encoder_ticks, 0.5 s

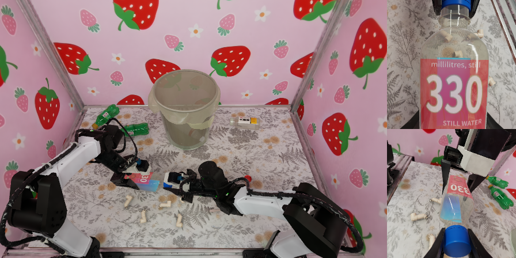R joints 50 83 34 30 -23 -24, 212 48 156, 27 91 -31, 95 -19 26, 30. L joints -11 93 69 -70 35 95, 243 160 127, -16 -56 -81, -96 26 1, 55. Camera -146 -43 875, 64 0 -76, -1 -100 -1
2617,2989,2430,2385,1792,1776,30,1927,3103,2831,1255,2446,3134,55

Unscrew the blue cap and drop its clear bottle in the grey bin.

2581,2884,2379,2334,1747,1749,17,1927,3103,2831,1256,2446,3134,45
